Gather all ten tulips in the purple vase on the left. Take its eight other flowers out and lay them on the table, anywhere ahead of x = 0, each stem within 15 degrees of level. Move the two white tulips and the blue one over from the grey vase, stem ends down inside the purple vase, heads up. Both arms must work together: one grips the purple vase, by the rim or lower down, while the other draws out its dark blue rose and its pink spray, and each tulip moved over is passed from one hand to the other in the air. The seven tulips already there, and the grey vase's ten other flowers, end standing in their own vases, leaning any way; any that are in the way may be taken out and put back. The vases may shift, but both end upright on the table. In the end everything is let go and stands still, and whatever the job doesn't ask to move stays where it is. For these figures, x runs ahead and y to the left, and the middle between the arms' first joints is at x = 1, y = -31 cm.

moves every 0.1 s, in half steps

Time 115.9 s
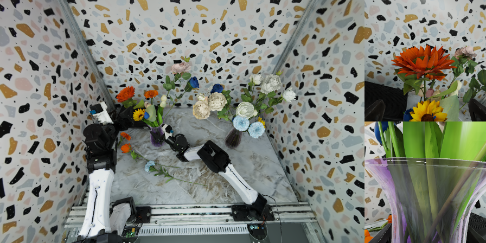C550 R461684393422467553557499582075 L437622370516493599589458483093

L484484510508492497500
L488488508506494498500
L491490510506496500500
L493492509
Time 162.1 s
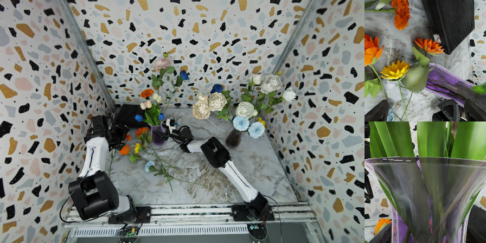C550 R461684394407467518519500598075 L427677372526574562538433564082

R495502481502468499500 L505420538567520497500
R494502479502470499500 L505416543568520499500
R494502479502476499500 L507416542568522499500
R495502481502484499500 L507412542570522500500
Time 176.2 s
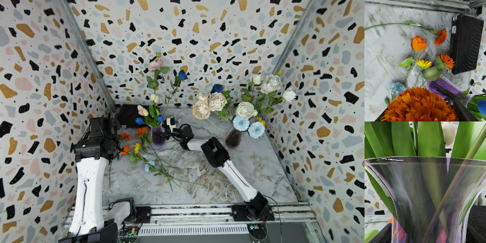C550 R461684392406467505505499600075 L426656342482585549501450586057

L500570477479482495500
L500576477478480493500
L503594473471480491500
L501574478478482493500
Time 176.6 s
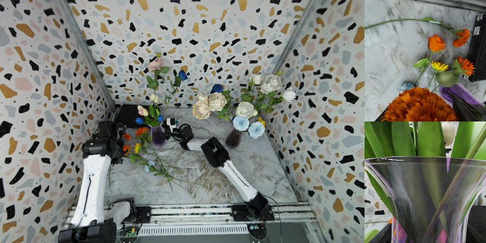C550 R461684392406467505505499600075 L427668339482591537493462592057

L501570480481482494500
L501574480481482494500
L504592475475480494500
L503572478479482495500
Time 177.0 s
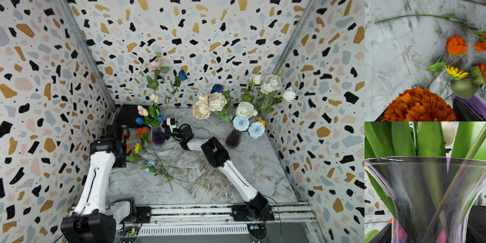C550 R461684392406467505505499600075 L427680337483595524487473595057

L503570478479482495500
L503574478479482495500
L504592471472480493500
L503574473477484495500
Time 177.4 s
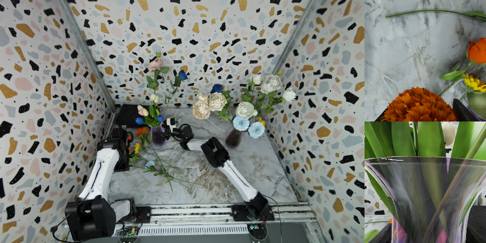C550 R461684392406467505505499600075 L428691335484598512480485597057

L505570477482484496500
L505574479483484495500
L507586472476484494500
L506584475481486494500
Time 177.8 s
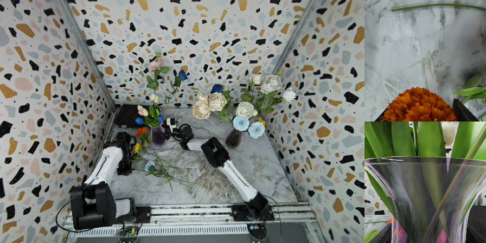C550 R461684392406467505505499600075 L428703334485599502475495597057

L504570482490488495500
L505556485497490497500
L506546487497492497500
L505534485497494497500
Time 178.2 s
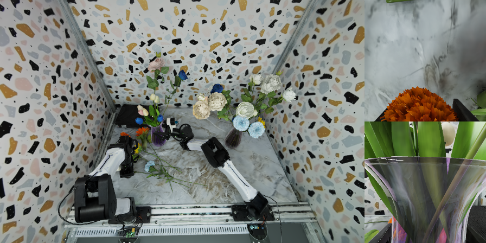C550 R461684392406467505505499600075 L428711334486599500473496596057

L505530483495494498500
L505528479494494496500
L506530476492494496500
L506530475492494496500
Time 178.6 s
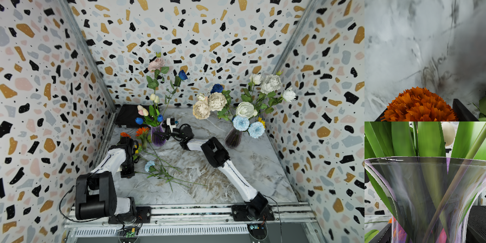C550 R461684392406467505505499600075 L428714335486599501472495596057

L506528476492496496500
L506528475494496496500
L506526475494496496500
L506520475492496496500
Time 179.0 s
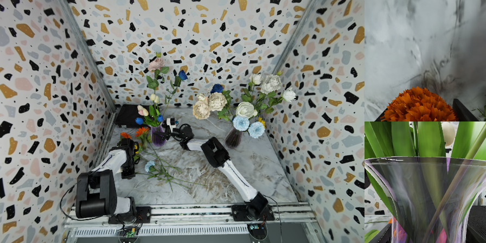C550 R461684392406467505505499600075 L428716335486599501472495596057

L506514476492496496500
L506512475492496496500
L506510475492496496500
L505510473492496496500
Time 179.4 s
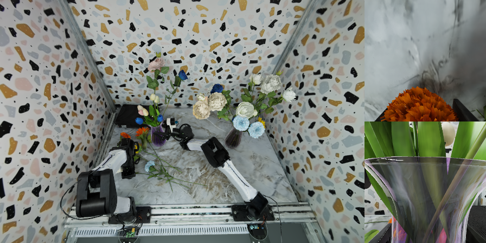C550 R461684392406467505505499600075 L428717335486599501472495596057

L507510472490496497500
L506508475492496496500
L504502482495496498500
L503500486
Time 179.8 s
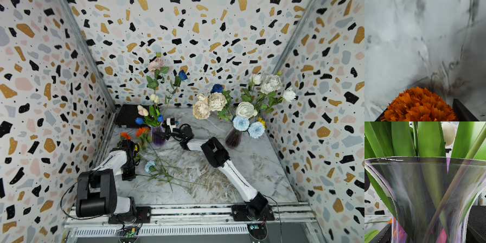C550 R461684392406467505505499600075 L429718333487599498471498596057

L501498491
L501498496
hold
hold
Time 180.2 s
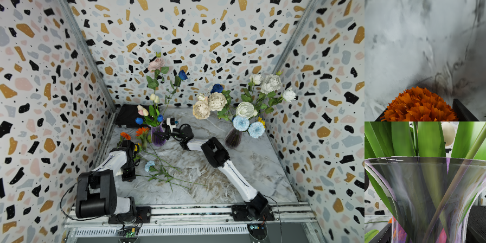C550 R461684392406467505505499600075 L429718332487599497470499595057

hold
hold
L498500501500500500520
L498500501500500500520
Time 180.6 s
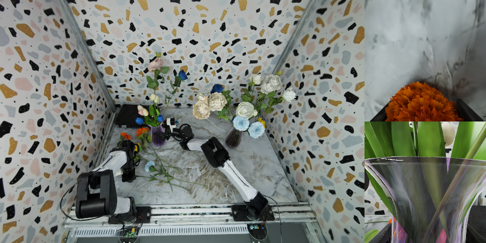C550 R461684392406467505505499600075 L429718332487599497470499595070

L498500501500500500513
hold
hold
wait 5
L503472501500502500495
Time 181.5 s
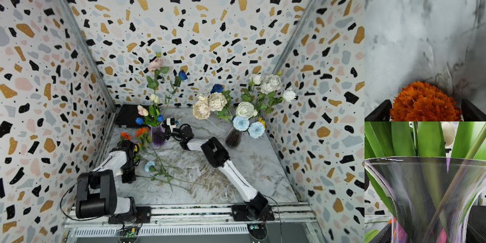C550 R461684392406467505505499600075 L429718331487599497470499595076

L505444502500502500495
L506406511504504501490
L507380519508506499490
L508370529518512498490
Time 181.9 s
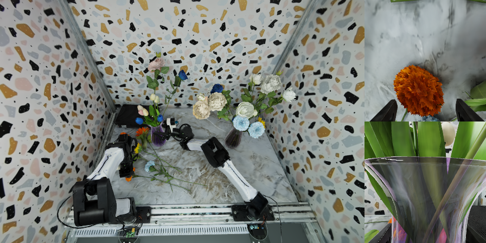C550 R461684392406467505505499600075 L429704335487599503470493595062

L508370535524518496490
L509370543530524496490
L508368552535528496490
L507368561538530495490
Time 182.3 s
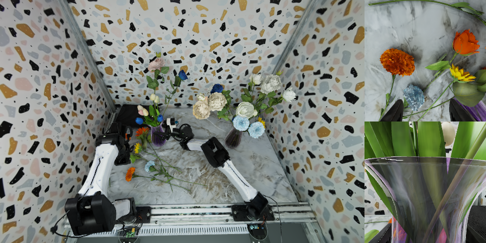C550 R461684392406467505505499600075 L430682343490597522480476595047

L504368564540530494490
L505370568543532495490
L507374572544534497493
L507392578544534497500
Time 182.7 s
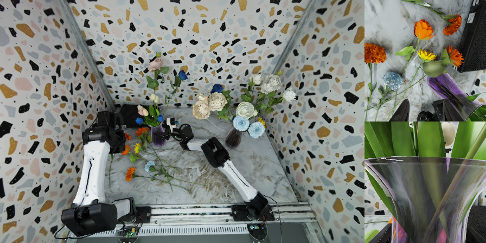C550 R461684392406467505505499600075 L429662352496590543491457590035

L506410583545534496500
L505426590548534498500
L505430598554536497500
L504428605559536498500
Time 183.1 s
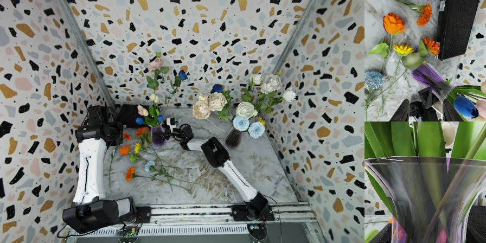C550 R461684392406467505505499600075 L429654361506581558500442581035

L501426610563536499500
L501428610564536500500
L503432609564536500500
L505432609566536502500
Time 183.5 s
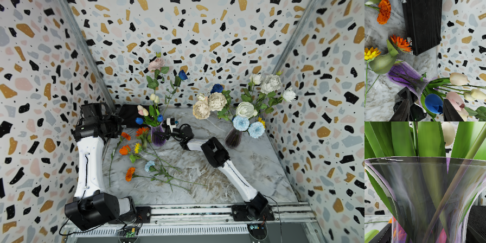C550 R461684392406467505505499600075 L429648373517565574508424565035

L504428607566536502500
L504424605568536501500
L503418603569536503500
L507422597570536505500
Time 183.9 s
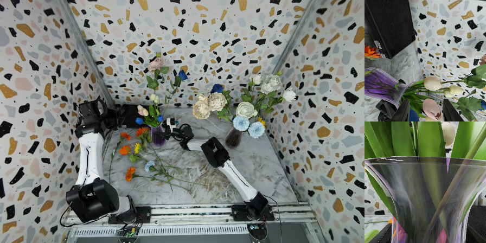C550 R461684392406467505505499600075 L428643386530546584512411544035

L511424590570538507500
L516430581570538507500
L521432575569538509500
L526438567570540511500
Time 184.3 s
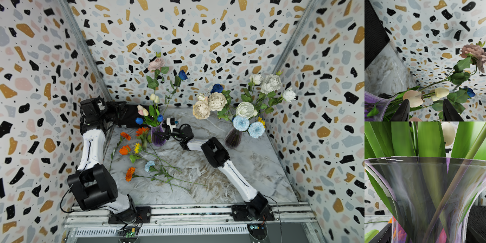C550 R461684392406467505505499600075 L429640398543525587516403520035

L532440559568540512500
L540448552569540514500
L544452546567540514500
L548456540566540517500
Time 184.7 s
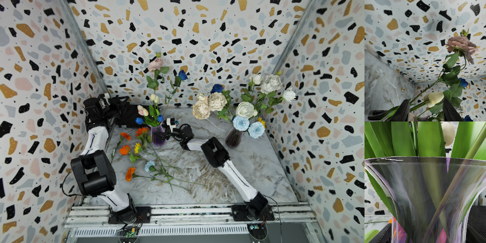C550 R461684392406467505505499600075 L432639407557506582519402494035

L553460534566542517500
L553458530566542517500
L553452528568540518500
L551446524571540519500
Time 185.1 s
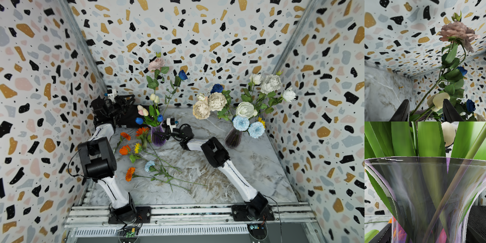C550 R461684392406467505505499600075 L437641414570492571519406471035

L551448518568538518500
L542454504555528516500
L537462497548524515500
L535464496545522514500
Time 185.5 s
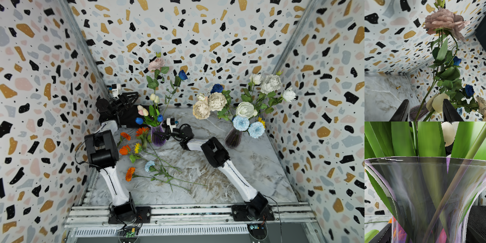C550 R461684392406467505505499600075 L442639418580483558517415451035

L530470502543520512500
L530486502536518511500
L526490497526514508500
L524488496526512508500
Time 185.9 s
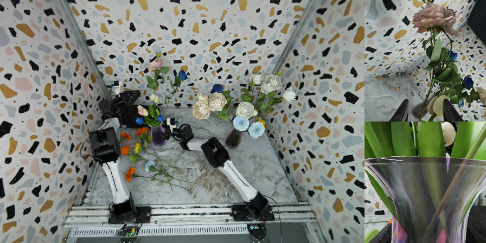C550 R461684392406467505505499600075 L444638420584480549516421441035

L525486498526514508500
L524490502528514507500
L524498502523512505500
L521502499517510505500
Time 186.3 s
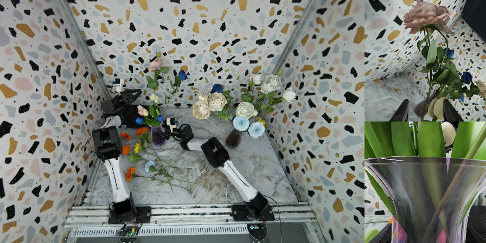C550 R461684392406467505505499600075 L445637421587477543514427434035

L517500494512506504500
L514494493512504504500
L512496493511502502500
L511496494511502502500
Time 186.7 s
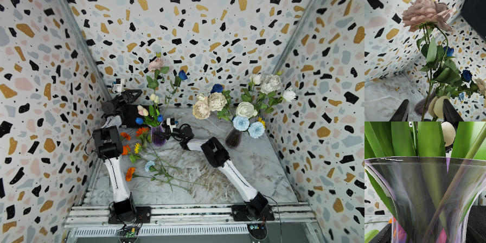C550 R461684392406467505505499600075 L446637421588478542514427433035

L511496494511502502500
L509498497509502501500
L506500500
L503504501
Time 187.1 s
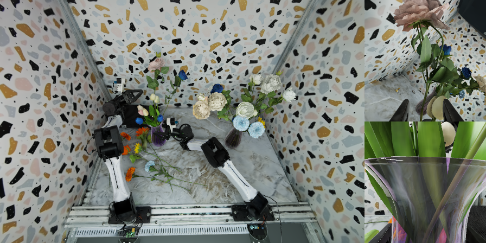C550 R461684392406467505505499600075 L447636420589477540514431429035

L499504503
hold
hold
hold
L513492508499500504500
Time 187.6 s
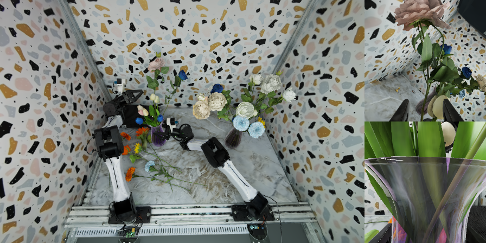C550 R461684392406467505505499600075 L447637420589477540514431429035

L531486514501498508500
L545480520502498512500
L555468518505498513500
L555452512508498512500
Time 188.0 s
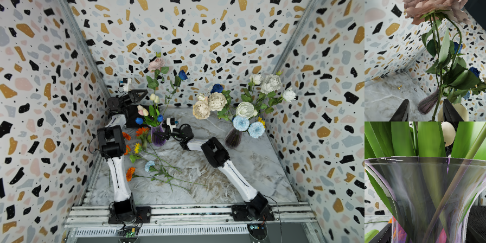C550 R461684392406467505505499600075 L454640425590482540515428432035

L547442507510496511500
L538442505512494509500
L529448503511494507500
L522450501510494505500
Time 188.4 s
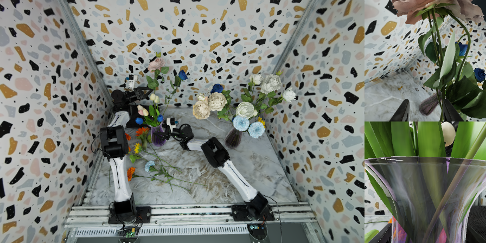C550 R461684392406467505505499600075 L461638428591485539518429431035

L518452498510494503500
L517452494511496502500
L517452494511496502500
L518450491513498502500
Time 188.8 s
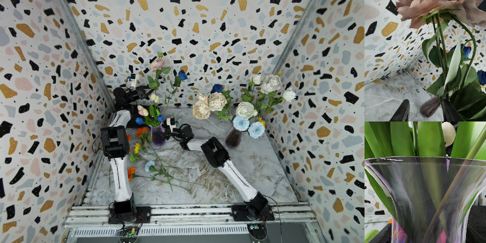C550 R461684393406467505505500600075 L464637429590485540519429432035

L519452493511498502500
L514456493511496500500
L508464493509496501500
L505468490509496501500
